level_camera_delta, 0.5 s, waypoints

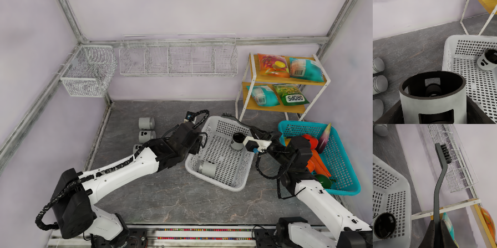R 254 601 458, -51 7 86, 33 -91 26, 8. L 4 630 449, 23 59 78, 95 4 -31, 67. Camera 852, -1 78 63, 100 2 0

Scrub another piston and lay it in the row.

R442537470489493506492 L458429508531492488483
